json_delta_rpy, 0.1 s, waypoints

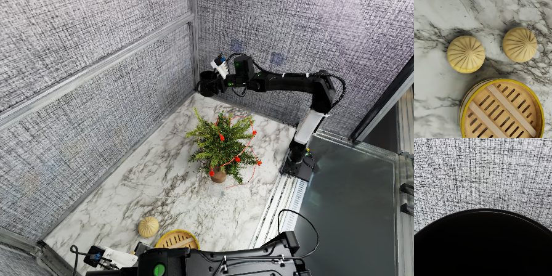R 492 -298 310, 95 11 -28, 11 -99 0, 80. L 270 438 295, 50 -9 -86, 16 -97 19, 55. Camera 82 435 864, 33 -57 -75, -87 -50 0

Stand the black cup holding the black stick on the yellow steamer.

{"right": {"position": {"x": 0.7, "y": -1.1, "z": -11.0}, "rotation": {"roll": -0.1, "pitch": 1.3, "yaw": -0.1}, "grip": 0.41}, "left": {"position": {"x": -0.1, "y": 0.3, "z": 0.2}, "rotation": {"roll": 0.3, "pitch": 0.0, "yaw": -0.3}}}
